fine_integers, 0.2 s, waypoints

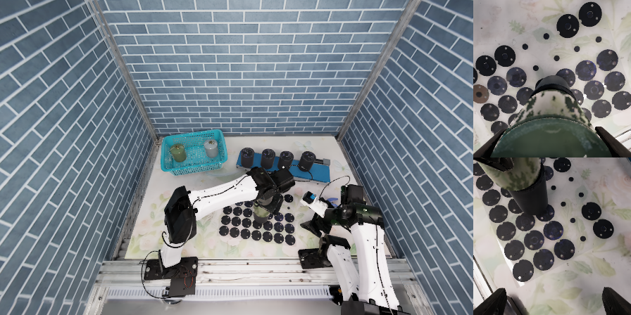R 125 -241 148, 37 48 -80, 79 -62 0, 86. L 188 -75 163, 24 -14 -96, -58 -82 -3, 78. Camera -154 53 883, 63 -3 -78, -6 -100 -1
12456,-24123,14784,-24598,-11950,-8263,8565,18842,-7471,16275,29061,-9302,4294,7761

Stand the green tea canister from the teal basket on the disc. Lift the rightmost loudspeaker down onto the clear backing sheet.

12456,-24123,14783,-24604,-11948,-8240,8622,19031,-7639,16051,28826,-9193,4508,6612
